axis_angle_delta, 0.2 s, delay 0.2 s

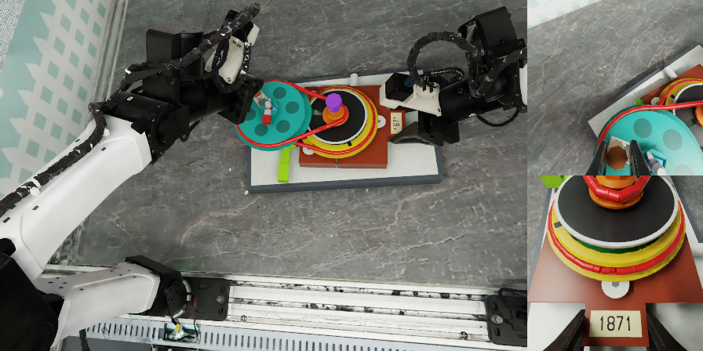R 311 -83 51, 0 73 -68, 100 -1 -1, 50. L 349 162 147, 61 -38 -70, -53 -85 0, 16. Camera -1 3 712, 31 21 -93, 7 -98 -20

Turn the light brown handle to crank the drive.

right position: 0.1 0.6 0.5; rotation: 0.79 0.44 -0.44 1.1; gripper: 0.9
left position: 0.7 -2.6 0.1; rotation: -0.32 0.47 -0.82 0.8; gripper: 0.0
